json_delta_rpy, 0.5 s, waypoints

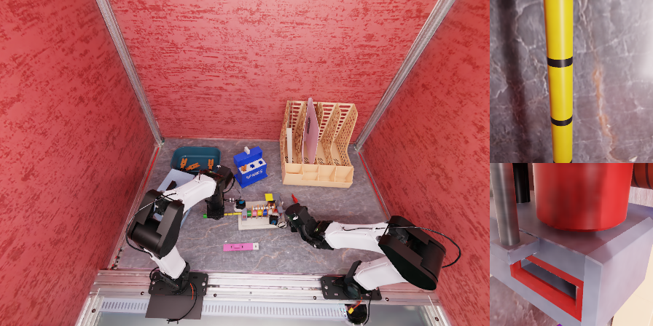R 279 -129 54, 77 6 -63, 63 7 77, 18. L 249 192 60, -1 1 -100, -100 -9 1, 26. Camera -135 86 872, 63 0 -77, 2 -100 2

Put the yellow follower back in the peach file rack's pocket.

{"right": {"position": {"x": 0.0, "y": 0.1, "z": 0.0}, "rotation": {"roll": 0.0, "pitch": 0.1, "yaw": 0.1}, "grip": 0.17}, "left": {"position": {"x": 3.2, "y": -2.5, "z": -6.7}, "rotation": {"roll": 0.2, "pitch": 0.4, "yaw": 0.6}, "grip": 0.29}}
